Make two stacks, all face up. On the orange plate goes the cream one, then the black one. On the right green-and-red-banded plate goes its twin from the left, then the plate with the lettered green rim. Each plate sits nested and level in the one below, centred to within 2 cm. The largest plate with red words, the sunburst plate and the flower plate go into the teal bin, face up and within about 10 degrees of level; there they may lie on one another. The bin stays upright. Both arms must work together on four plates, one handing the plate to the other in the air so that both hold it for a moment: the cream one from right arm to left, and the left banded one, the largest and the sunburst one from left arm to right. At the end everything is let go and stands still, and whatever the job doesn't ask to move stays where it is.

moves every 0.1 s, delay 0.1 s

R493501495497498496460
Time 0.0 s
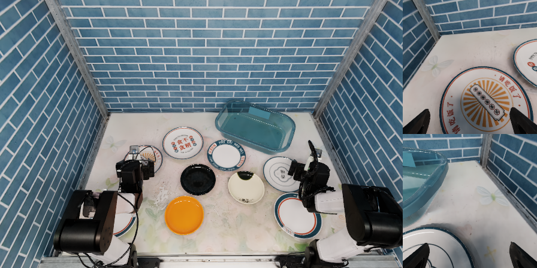C550 R614699373531541586595494469093 L433696374478539589597516517093

R487501490494497493460
R469500481488491486460
R454496474484486480476
R442491467481481474486
R440492460478480469500
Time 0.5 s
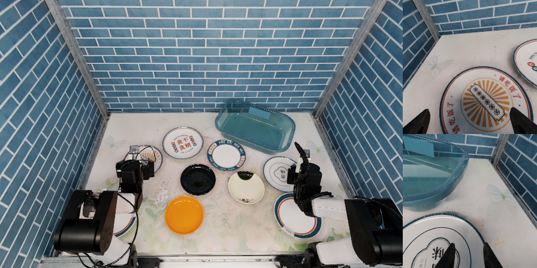C550 R601697369525544586596481482031 L433696374478539589597516517093

R445494451476480463500
R451492447477480459500
R459488443480480456500
R466486440483479453500
R473490438487477448500
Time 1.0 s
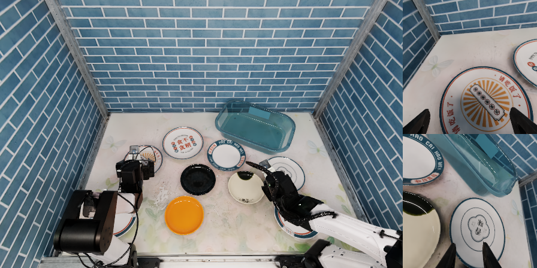C550 R570691351512554583579445525030 L433696374478539589597516517093

R477494438491475445500
R482501442496474444500
R485504448501473446500
R490513467504480462500
R490520484504486476500
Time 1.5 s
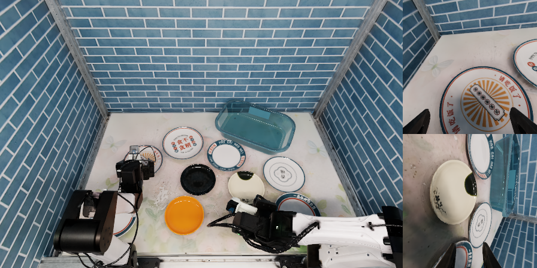C550 R552692326508556582517418555030 L433696374478539589597516517093

R493521499503494492500
R492521503501497500500
R494511503
R495505503
R500503501
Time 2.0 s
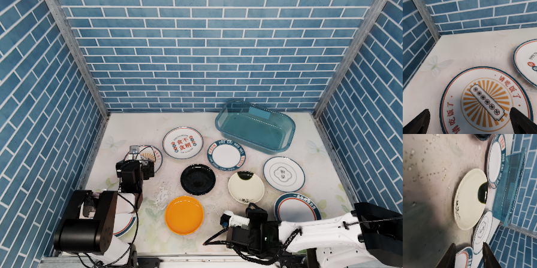C550 R548699324504555583506417555030 L433696374478539589597516517093

R503503501
R506503500500500496500
R506504500500500495500
R506503500500501496500
R506502500500501496500
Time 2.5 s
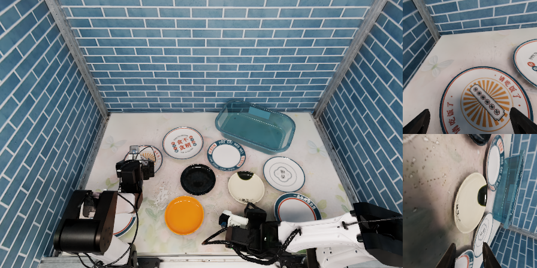C550 R547700324503555584507416555030 L433696374478539589597516517093

R505501500
R504499501
R502499501
hold
hold
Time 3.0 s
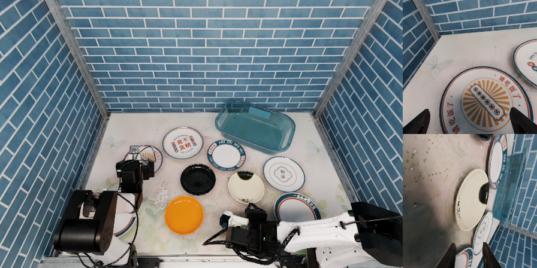C550 R548700324505555583504417555030 L433696374478539589597516517093

hold
hold
R497505504501500503500
R494511508501500504500
R494524513501499504500
R492534516501498504500
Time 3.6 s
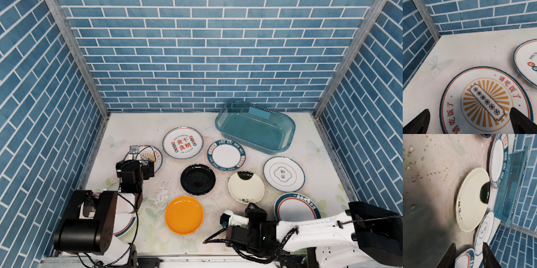C550 R549703325507555583506416555030 L433696374478539589597516517093

R490533518500497505500
R485527518500496507500
R480514519500495509500
R479508519500494509500
R481502519500494508500
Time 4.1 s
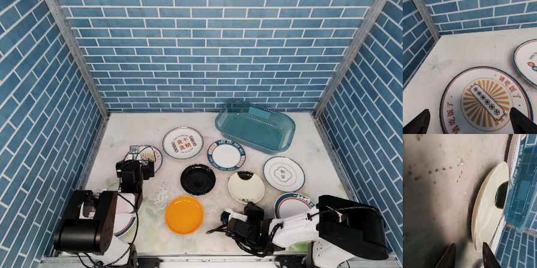C550 R551715331509555583505416555030 L433696374478539589597516517093

R483499519500494507500
R491498517500496502500
R498498515501497498500
R497498509501497498500
R494498504501497499500
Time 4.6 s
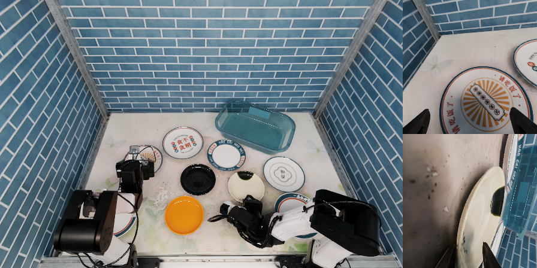C550 R551715339508554584507416554030 L433696374478539589597516517093

R492498502500497501500
R492498501500497502500
R492498501501497502500
R492498501500497502500
R493498501500498502500
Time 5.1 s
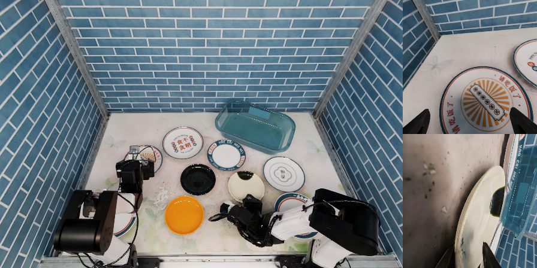C550 R551715340508554584505416554030 L433696374478539589597516517093

R494499501
R495499501
R496499501
R497499500
R498499500
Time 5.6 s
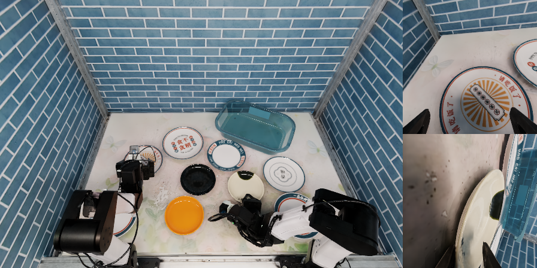C550 R550715340506554584505416554030 L433696374478539589597516517093

hold
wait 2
R499499501500500501470 L505497500499504496463
R500500500500500501470 L510493500497507492463
R500500500501500500489 L522485497492516485481
L530475496489522479500
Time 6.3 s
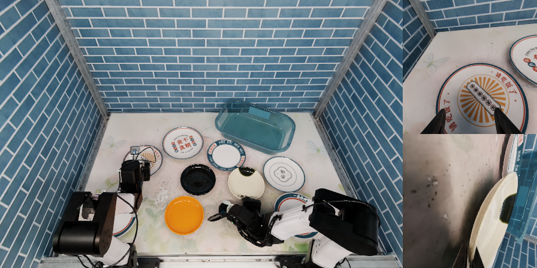C550 R549715340505555583505416555004 L435697373483543589598513512057

R500489502502501501500 L543471489481530471500
R499480504503501502500 L555479479473537466500
R490464503503496502496 L563498462460541460500
R481451501502491502496 L567511447451543456500
R458444496501477502496 L568511437445539457500
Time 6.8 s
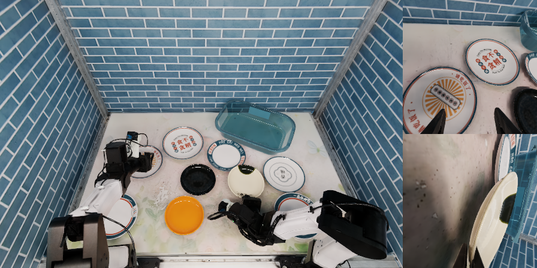C550 R547709340503553584507416553004 L448685373530558575595478479057

R440445490499465501496 L567503430443536459500
R426453484499455499496 L562483429444529464500
R420457483500450499496 L556467431445525467500
R427468484500453497496 L546464442453520475500
R433473485500457498496 L536467452459515482500
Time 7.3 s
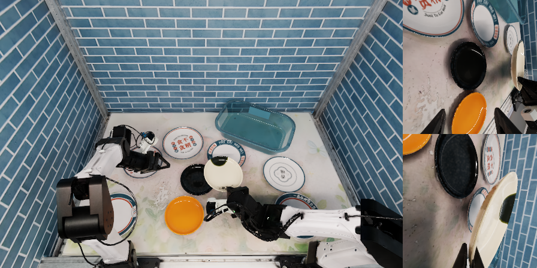C550 R528692339472554580491416553004 L466686360572567520570432476057

R458493487498468494496 L522478469473510490500
R481513488496478489496 L513487484485508496500
R495516491497487490496 L507492489492505497500
R498510494498492494496 L505493491494503497500
R497501497500495498496 L504494490494502498500
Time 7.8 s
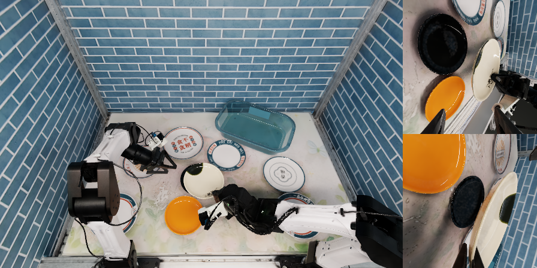C550 R515692334451562562463421550004 L474681353578562492561422486057

R496496499500497501496 L503495491494501498500
R496495500 L503495491494501498500
R496495500 L503495491495501498500
R497495500 L503495493495501498500
R497495501 L503496494496501498500
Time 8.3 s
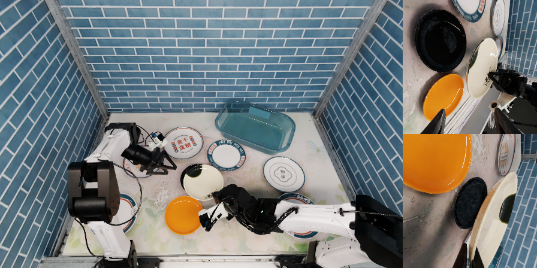C550 R515693334451563560461422549004 L474680352578561490560421488057

R498495501 L502497496497501498500
R498495501 L502498497
R498495501 L502498499
R498496501 L501498501
R499497501 L501499501
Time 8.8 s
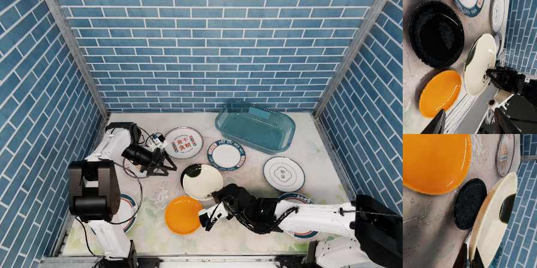C550 R515693334450563560461422549004 L475680351579560487559420490057

R500498500
hold
hold
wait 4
L505507502500499500500
L509513503500498500500
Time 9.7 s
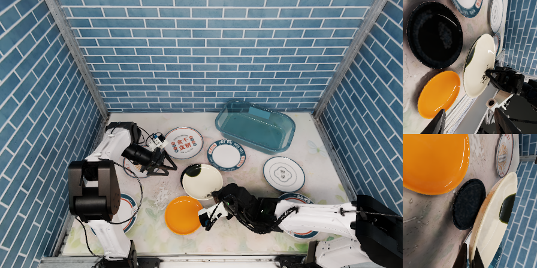C550 R514692334450562560461422549004 L475679351579560487559420489057

L517522501
L522528500
L525527501501497500500
L525523503503497500500
L521516505504497500500
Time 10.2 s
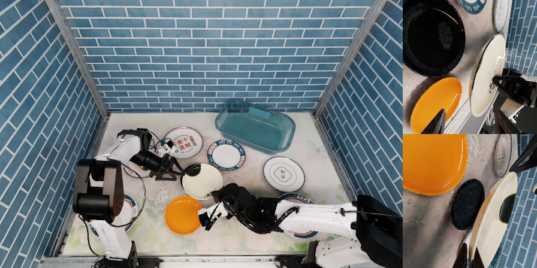C550 R514691334450562560462421549004 L483688349579560485559420490057

L517509506505497499500
L512506503502497499500
L509505498499498500500
L505502498
L502500498
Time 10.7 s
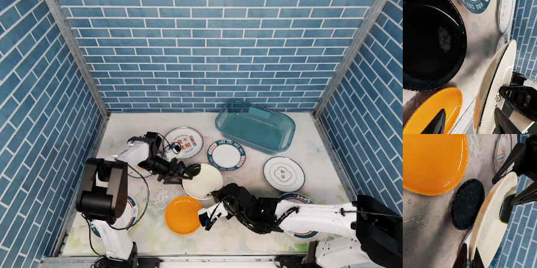C550 R514691334450562560462421549004 L489693349579560486559420490057

hold
hold
hold
hold
hold
